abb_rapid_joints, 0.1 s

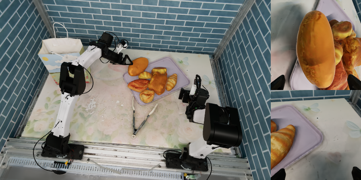R joints -7 91 22 43 -3 -1, 383 -344 72, 89 -6 -45, -7 -100 1, 93. L joints -15 145 131 -47 43 -1, 530 43 100, 15 -75 -64, -49 -62 61, 92. Camera -154 -47 884, 53 2 -85, 8 -100 2
T_ROB_R: MoveAbsJ [-7.2,90.7,21.9,43.0,-2.8,-1.4], vmax, fine, tool0;
T_ROB_R: g_MoveTo 93.4;
T_ROB_L: MoveAbsJ [-14.7,145.1,130.6,-46.8,43.2,-0.7], vmax, fine, tool0;
T_ROB_L: g_MoveTo 92.2;

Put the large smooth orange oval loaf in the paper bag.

T_ROB_L: MoveAbsJ [-16.2,146.2,132.0,-46.9,40.9,-1.8], vmax, fine, tool0;
T_ROB_L: g_MoveTo 93.4;
